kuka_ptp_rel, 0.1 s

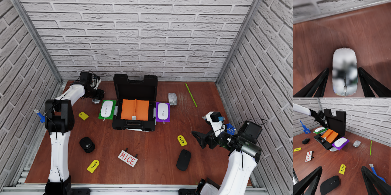R joints -37 51 48 -56 -63 -56, 236 -294 242, 72 56 -40, 61 -79 -1, 92. L joints -1 141 116 -35 6 11, 595 276 26, 49 -12 -86, -24 -97 0, 73. Camera -119 -43 881, 63 -1 -77, 0 -100 2

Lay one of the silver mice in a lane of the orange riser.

R: GRIP(92.0)
L: PTP_REL {A1 0.05, A2 -0.13, A3 -0.17, A4 0.06, A5 0.02, A6 0.04}
L: GRIP(72.5)
